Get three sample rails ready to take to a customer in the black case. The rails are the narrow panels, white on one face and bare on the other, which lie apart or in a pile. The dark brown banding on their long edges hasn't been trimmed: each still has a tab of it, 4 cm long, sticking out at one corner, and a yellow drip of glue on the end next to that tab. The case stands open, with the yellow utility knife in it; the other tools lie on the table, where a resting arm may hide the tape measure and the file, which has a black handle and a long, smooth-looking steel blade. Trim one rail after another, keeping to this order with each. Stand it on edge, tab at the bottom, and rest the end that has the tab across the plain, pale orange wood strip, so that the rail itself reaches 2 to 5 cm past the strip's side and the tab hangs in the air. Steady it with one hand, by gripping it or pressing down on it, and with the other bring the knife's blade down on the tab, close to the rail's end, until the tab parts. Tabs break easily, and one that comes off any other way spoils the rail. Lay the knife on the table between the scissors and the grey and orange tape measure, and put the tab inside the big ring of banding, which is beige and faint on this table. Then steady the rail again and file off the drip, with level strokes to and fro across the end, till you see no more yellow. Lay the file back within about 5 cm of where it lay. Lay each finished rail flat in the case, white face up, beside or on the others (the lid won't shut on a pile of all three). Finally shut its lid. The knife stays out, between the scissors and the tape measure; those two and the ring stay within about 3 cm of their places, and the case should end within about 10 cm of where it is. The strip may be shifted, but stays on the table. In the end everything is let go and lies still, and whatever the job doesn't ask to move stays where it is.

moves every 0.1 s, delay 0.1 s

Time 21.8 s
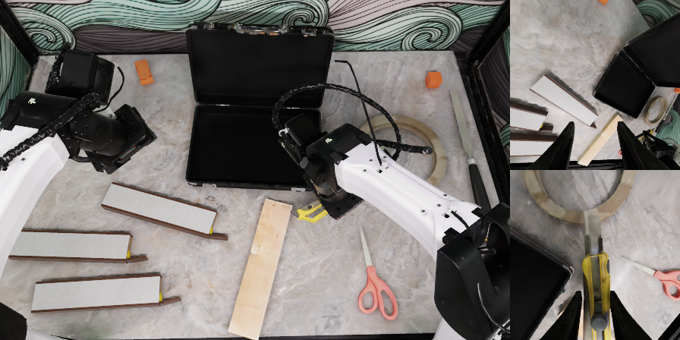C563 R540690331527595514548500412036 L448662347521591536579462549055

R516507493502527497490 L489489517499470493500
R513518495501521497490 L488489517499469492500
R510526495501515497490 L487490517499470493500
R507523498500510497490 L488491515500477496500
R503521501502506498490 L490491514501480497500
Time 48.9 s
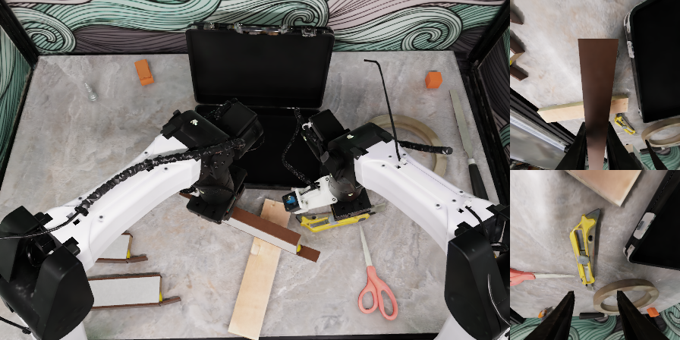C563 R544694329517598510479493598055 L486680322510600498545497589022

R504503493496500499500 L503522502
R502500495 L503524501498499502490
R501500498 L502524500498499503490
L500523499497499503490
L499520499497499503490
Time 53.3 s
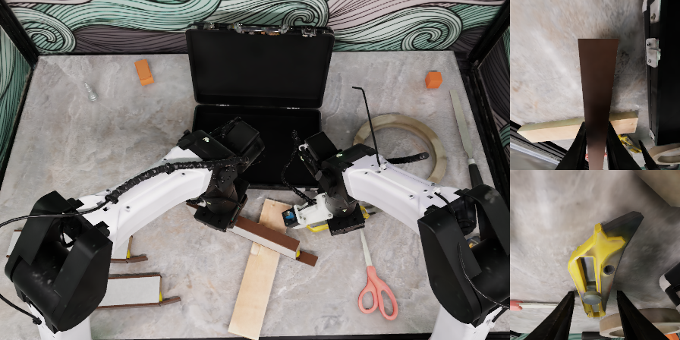C563 R544709326518598506480498598055 L487696323510599497544498590022

L500505498
L500505498
L500504498
L499504499
L499504499
R500500500500499500460 L499504499
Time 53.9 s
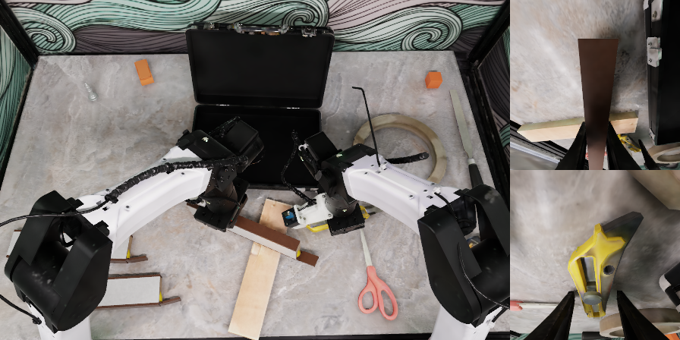C563 R544709326518598506480498598055 L487696323511599497544498590022

R500500500500499500460 L499504499
R500477500500499500464 L498504499
R500454500500500500465 L498504500
R500439500501502503465 L498504499
R498431502504505506490 L499504499
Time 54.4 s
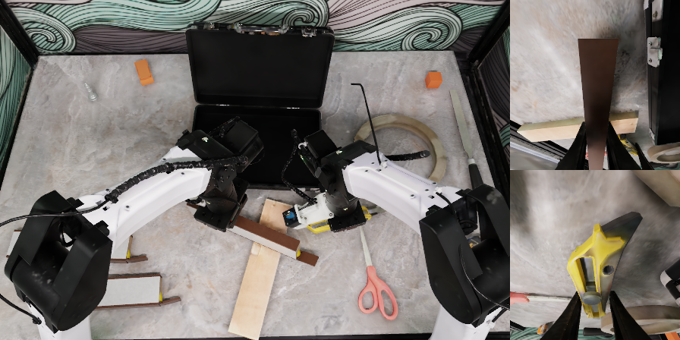C563 R545705326519598504480500598036 L487696323511599497544498590022

R499442499505509509490 L499504499
R500456495503513511490 L498504499
R501471495503517515490 L498504499
R500477498505520517490 L498504500
R497480500507521519490 L498504499
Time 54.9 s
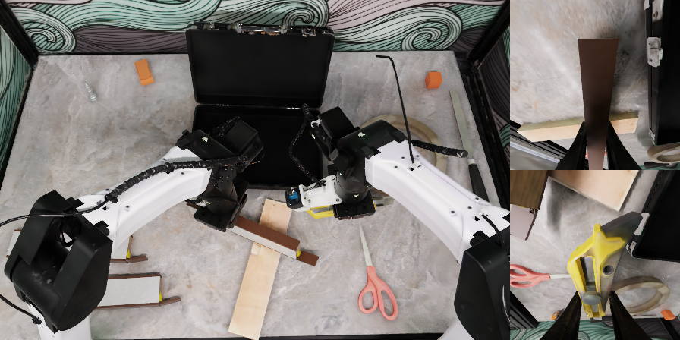C563 R543690326508599507492494599036 L487696323511599497544498590022

R494482501508522521490 L498504499
R492483504509522522490 L498504499
R491482507510522522490 L498504500
R490481508511522522490 L498504500
R489480510511522523490 L498504499
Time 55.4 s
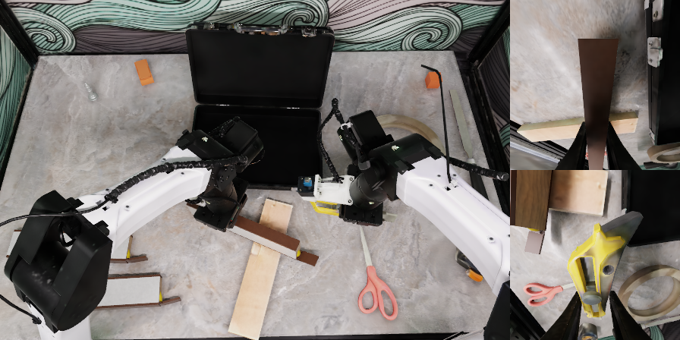C563 R543687323489599513522490597036 L487696323511599497544498590022

R489479510510522524490 L499504499
R490479511509522525490 L498504499
R489478512508521525490 L498504500
R489478512507520526490 L498504500
R488477512507519527490 L498504499
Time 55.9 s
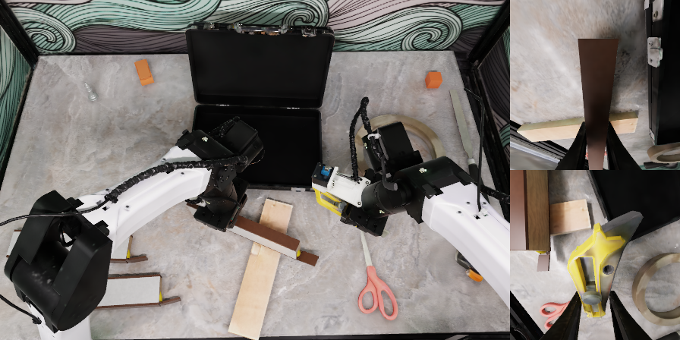C563 R542685322472593522549495587036 L487696323511599497544498590022

R488477511506518528490 L499503499
R488476512506518528490 L499504499
R487474512506517528490 L498503500
R487473513506517528490 L498504500
R488472513506516528490 L499504500
